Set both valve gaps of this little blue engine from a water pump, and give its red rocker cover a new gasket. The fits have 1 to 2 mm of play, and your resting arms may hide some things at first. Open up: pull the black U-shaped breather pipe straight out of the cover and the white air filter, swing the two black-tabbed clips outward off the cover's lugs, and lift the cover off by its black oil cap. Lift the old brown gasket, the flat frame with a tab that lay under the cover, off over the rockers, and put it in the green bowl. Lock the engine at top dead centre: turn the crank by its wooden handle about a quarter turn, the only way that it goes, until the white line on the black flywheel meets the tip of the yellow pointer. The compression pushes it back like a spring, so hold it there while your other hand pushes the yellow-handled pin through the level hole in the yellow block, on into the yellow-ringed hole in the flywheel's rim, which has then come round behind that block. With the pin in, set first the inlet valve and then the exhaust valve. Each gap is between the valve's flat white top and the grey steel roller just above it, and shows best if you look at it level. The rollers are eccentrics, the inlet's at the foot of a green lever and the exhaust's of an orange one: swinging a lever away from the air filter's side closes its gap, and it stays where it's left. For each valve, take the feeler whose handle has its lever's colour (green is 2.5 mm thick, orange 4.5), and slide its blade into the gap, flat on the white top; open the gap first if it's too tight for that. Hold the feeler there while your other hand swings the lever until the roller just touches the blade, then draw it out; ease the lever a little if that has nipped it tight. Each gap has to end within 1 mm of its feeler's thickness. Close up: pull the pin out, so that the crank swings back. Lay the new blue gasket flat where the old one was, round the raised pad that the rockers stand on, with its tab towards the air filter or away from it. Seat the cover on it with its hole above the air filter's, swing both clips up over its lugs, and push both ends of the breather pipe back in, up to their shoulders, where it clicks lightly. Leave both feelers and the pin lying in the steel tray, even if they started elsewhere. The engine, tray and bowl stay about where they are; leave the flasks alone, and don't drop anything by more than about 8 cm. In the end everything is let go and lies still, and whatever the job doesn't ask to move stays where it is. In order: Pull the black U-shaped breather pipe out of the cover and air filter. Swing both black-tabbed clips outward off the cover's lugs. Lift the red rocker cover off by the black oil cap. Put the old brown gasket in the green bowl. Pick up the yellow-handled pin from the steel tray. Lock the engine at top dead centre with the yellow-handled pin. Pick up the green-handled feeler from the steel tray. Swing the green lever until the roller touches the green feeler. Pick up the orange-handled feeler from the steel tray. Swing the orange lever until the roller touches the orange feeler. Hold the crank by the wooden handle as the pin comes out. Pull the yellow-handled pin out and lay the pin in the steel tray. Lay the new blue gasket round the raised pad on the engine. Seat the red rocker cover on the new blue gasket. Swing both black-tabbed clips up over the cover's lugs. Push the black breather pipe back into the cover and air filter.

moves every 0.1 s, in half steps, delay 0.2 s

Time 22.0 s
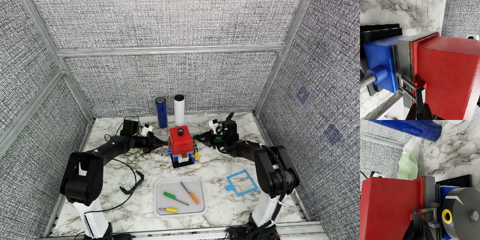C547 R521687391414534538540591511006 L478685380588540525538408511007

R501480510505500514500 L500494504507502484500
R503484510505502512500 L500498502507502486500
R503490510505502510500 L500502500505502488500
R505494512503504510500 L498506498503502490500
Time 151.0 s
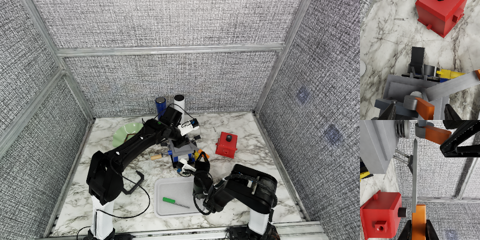C547 R527683366515500599498400500014 L507676382551578537540516410052

L500506500
hold
hold
hold
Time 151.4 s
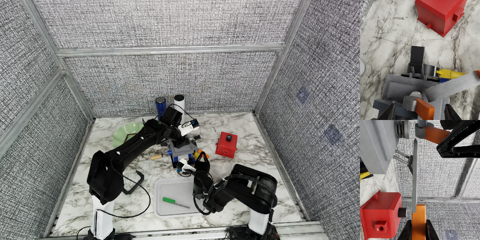C547 R527683366515500599498400500014 L507676382551578536539516410052

R496498502
R494496504
R492498508
R490504507
R492512508498500496490
R489518509496498492490
R492512508496498494490
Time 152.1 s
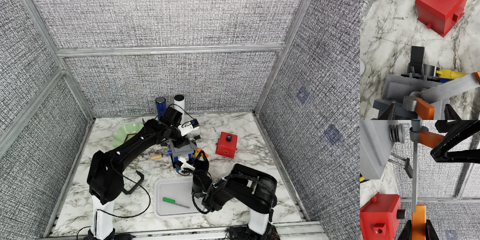C547 R526682367516499599499400499014 L507676382551578536539516410052

R492508508
R492506508
R489508509
R489508509
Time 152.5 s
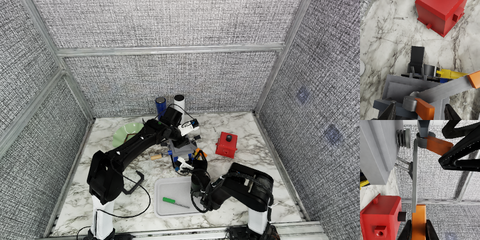C547 R524683368515500599497400500014 L507676382551578536539516410052

R489508509
R489508509
R489508509
R489510509
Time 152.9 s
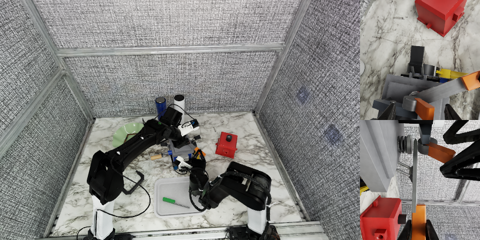C547 R523684370515500599497400500014 L507677382551578536539516410052

R494510506
R498508504
R500508500500500500490
R500508500
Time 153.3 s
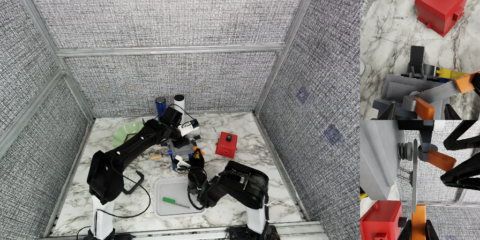C547 R521684371515500599497400500014 L507677382551578536539516410052

R500506500
hold
hold
hold
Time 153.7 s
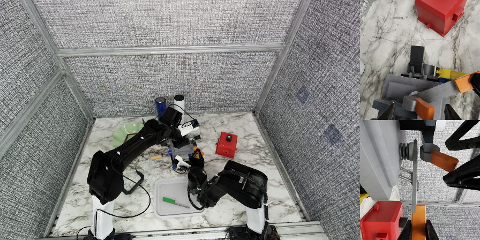C547 R521684371515500599497400500014 L507677382551578536539516410052

hold
L500504506498502500500
L497510512494502502500
L497510514494502502500
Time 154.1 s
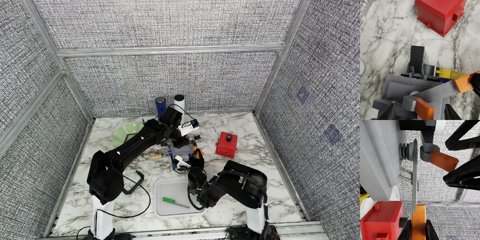C547 R521684371515500599498400500014 L507677382551578536539516409052

L493500516
L487482515
L485468517
L489464521
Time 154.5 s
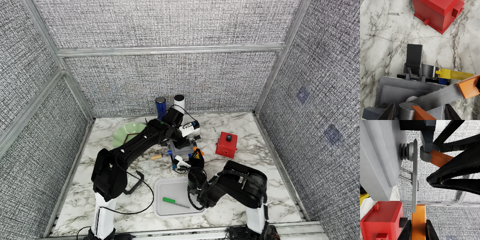C547 R521684371515500599498400500014 L508680383550580532538513408052

L489466523
L489476519
L487482521
L485480525
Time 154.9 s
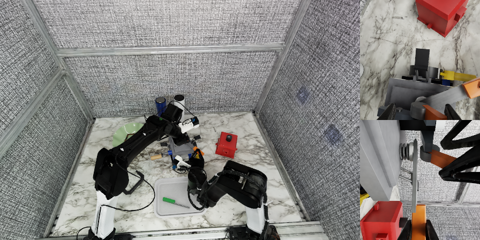C547 R521684371515500599498400500014 L508677385551580531537512408052

L484480529506496498500
L482478529508494498500
L484478531510494499500
L484478531510494501500
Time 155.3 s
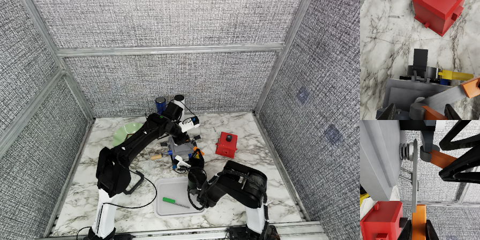C547 R521684371515500599498400500014 L508677385552581529536510407052

L484476531510494499500
L484472533512492499500
L484470533514492499500
L486470531514492499500
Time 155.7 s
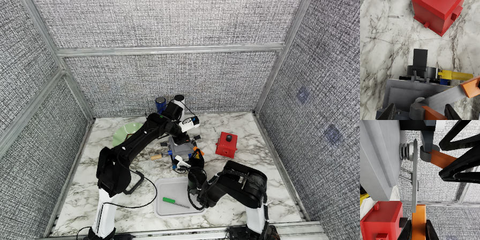C547 R521684371515500599498400500014 L508677385552581528535510407052

L486470531514492497500
L486470531514492497500
L486470531514492499500
L486470531514492499500
L486470529514494499500
L488474527512494499500
L491482518510496501500
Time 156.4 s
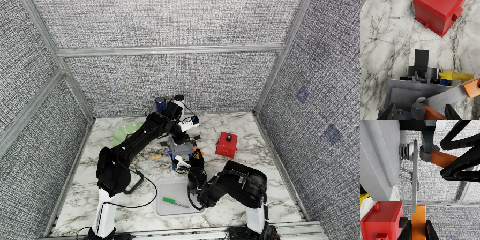C547 R521684371515500599498400500014 L508676387552580530536511407053

L496490506
L498496498
L498496496
L498496498
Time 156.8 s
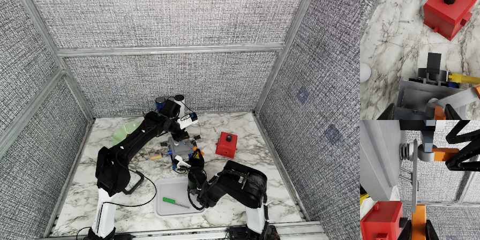C547 R521684371515500599498400500014 L507675390552578534538514409053

L498496498
L498496498
L498496496
L498496496
L498496496
L498498496
L498498496
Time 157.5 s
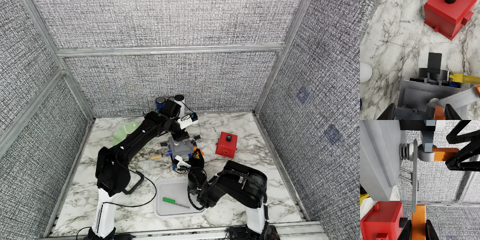C547 R521684371515500599498400500014 L507674390552578535538516409053

L498498496
L498498496
hold
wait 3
L504504498
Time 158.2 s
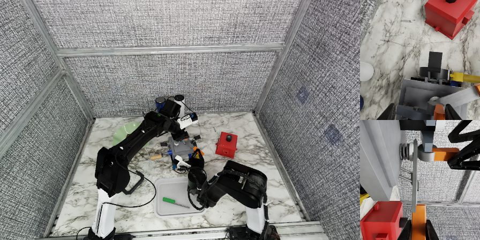C547 R521684371515500599498400500014 L506674390551578536538517409053

L504504498
L509510488498500498500
L513514481500498498500
L513516481
L519516475498500500484
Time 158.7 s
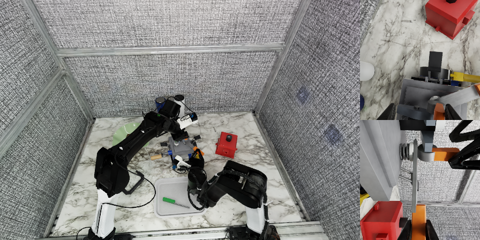C547 R521684371515500599498400500014 L505674389551578537539518410053

L526516471496502500484
L526516471496502500491
L521514475
L524516471494504498500
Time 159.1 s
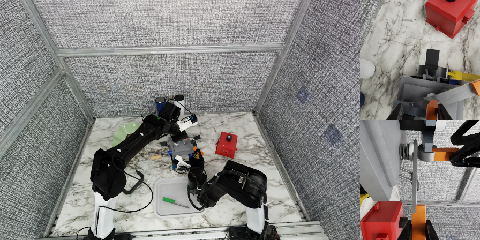C547 R521684371515500599498400500014 L506674387550577539540520411037

L524516467492504498500
L524516467492506498500
L524516469490506499500
L526518469490506499500
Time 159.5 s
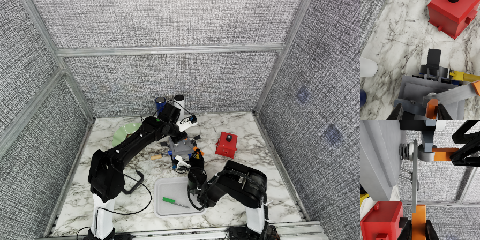C547 R521684371515500599498400500014 L505674387549576542542521412037

L526520469488506499500
L524520469488508499500
L524520471488508499500
L524520469488508499500
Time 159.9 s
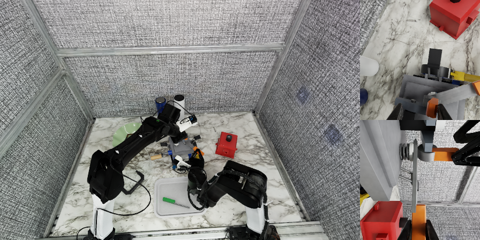C547 R521684371515500599498400500014 L505673387549576543543522412037

L522520471490508499500
L515520477490506499500
L507518484490504499500
L500514492494502500500
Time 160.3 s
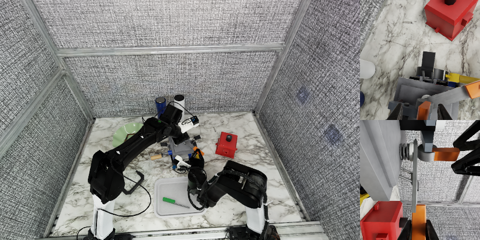C547 R521684371515500599498400500014 L508674385550577540541520411037

L500512496
L498510500
L498506502
hold
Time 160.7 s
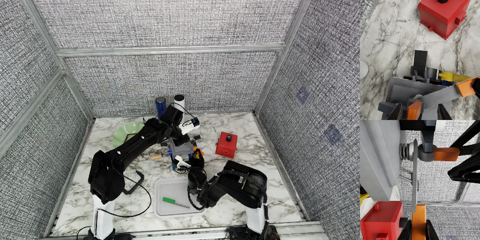C547 R521684371515500599498400500014 L508675383551578537540517410037

hold
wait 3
L500498502500500500486
L500498500500500500486
L500498500500500500492
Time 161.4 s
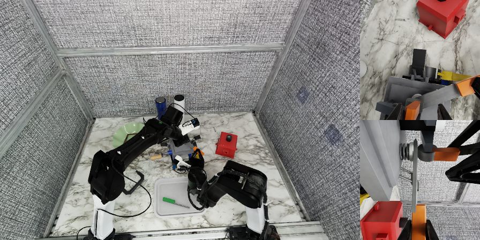C547 R521684371515500599498400500014 L508676383551578537540517410031

hold
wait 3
L500498496
L500498496500500500522
L500500498500500502522
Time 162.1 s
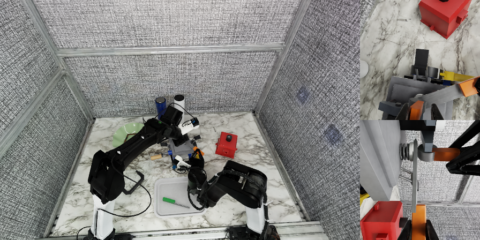C547 R521684371515500599498400500014 L507676384550578538540518410023

L500498498500500500512
hold
L502496502
L502496502
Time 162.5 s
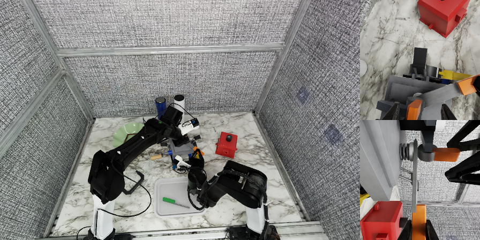C547 R521684371515500599498400500014 L507676383550578537540517410045

R504502496 L502496502
R508500492 L502496502
R511500489 L500496502
R513500487 L500496502
R515498485 L500496502
R519498485 L500496502
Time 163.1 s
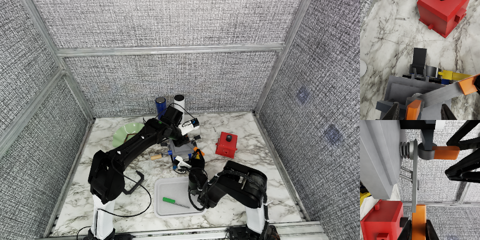C547 R522685370514499599499400499014 L507676383550578537540517410045

R519498485 L500496502
R519496483
R517496483 L500496502
R517496481
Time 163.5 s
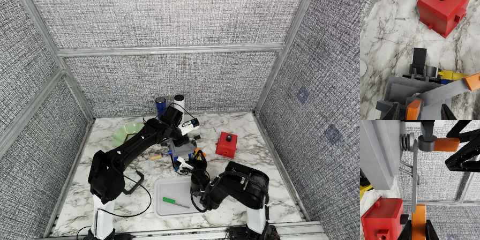C547 R524685369514499599499400500014 L507676383550578537540517410045

R513496487
R507494490
R500486494
R498476496505500510490
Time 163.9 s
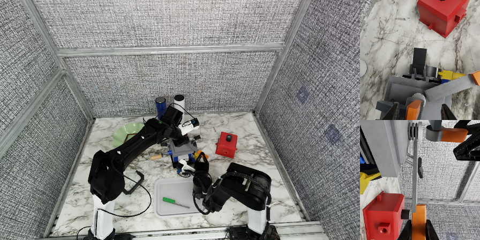C547 R527687367514502599493400503014 L508676383550578537540517410045

R498476496505500510490
R496476496505500510490
R498476498505500510490
R498480498505502510490
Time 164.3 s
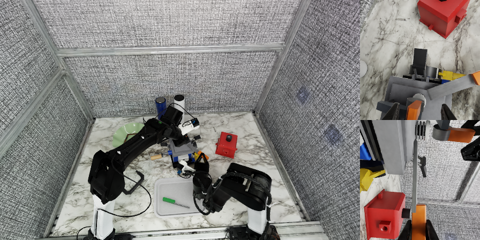C547 R527687367514502599493400503014 L508676383550578537540517410045

R500484500506502508490
R498490500504500506490
R498492502504500506490
R498494502
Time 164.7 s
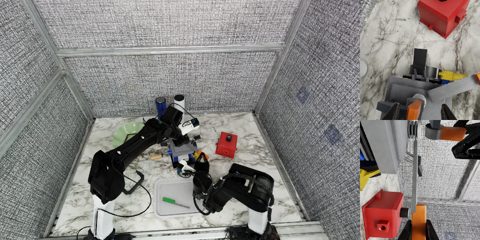C547 R527685366515501599495400502014 L508676383550578537540517410045

R498494502
R498496502
hold
hold
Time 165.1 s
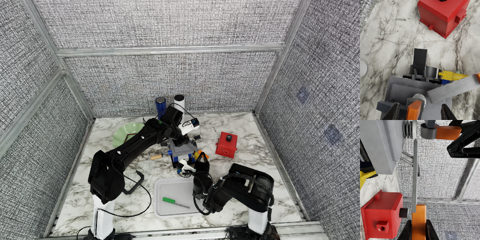C547 R527684366515500599496400501014 L508676383550578537540517410045

hold
hold
R508498492496500496490 L494498496494504504500
R519498483495502490490 L488496491488506505500
R522498471488496495490 L489476489488506507500
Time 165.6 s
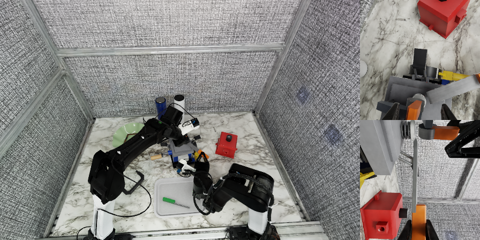C547 R527684366515500599497400500014 L508676383550578537540517410045

R522504461484488501490 L489472487486508507500
R512512465475486511490 L465482478485508513500
R500520472469484514490 L442500469483510517500
R493534482469486508490 L442524467481508519500
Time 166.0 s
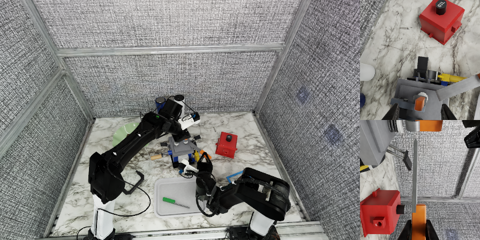C547 R530678362512502599504400502014 L508662383553576538538519410045

R489548481466486504490 L430510464487508517500
R489556479464488504490 L426486462493510514500
R489552475464488506490 L420474461497510512500
R489542473463488512490 L412494469501508514500
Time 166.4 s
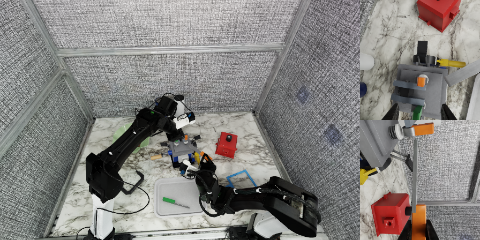C547 R528680360505515599512402515014 L498663379547582533535517408045

R490540471463486514490 L407526475501506518500
R489538473465488512490 L415546479501506520500
R491536473465488512490 L427562486501506518500
R489534475467490512490 L436570490501506518500
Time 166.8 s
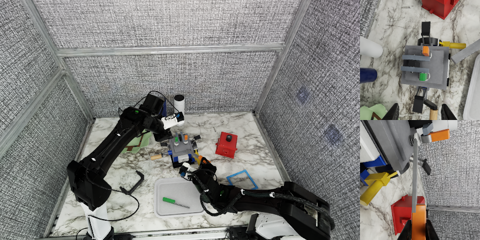C547 R526683357497529596521407529014 L484660375543583534533521408045

R491530477467490514490 L439578489501506518500
R495524484475492511490 L456556496501506514500
R495522482475492511490 L458556496501506514500
R493520480473492511490 L456560494501506514500
